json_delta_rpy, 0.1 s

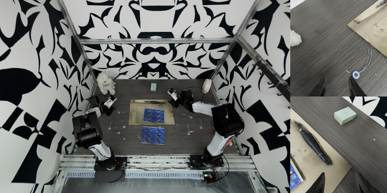R 442 -134 89, 64 44 -63, 67 -72 18, 51. L 393 334 73, 61 -40 -68, -64 -75 -15, 35. Camera -131 93 900, 60 -2 -80, -3 -100 0

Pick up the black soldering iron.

{"right": {"position": {"x": 3.4, "y": 12.6, "z": -0.8}, "rotation": {"roll": -0.4, "pitch": 1.6, "yaw": 3.9}}, "left": {"position": {"x": -0.7, "y": -2.7, "z": -1.9}, "rotation": {"roll": 0.7, "pitch": 1.4, "yaw": -3.8}, "grip": 0.37}}
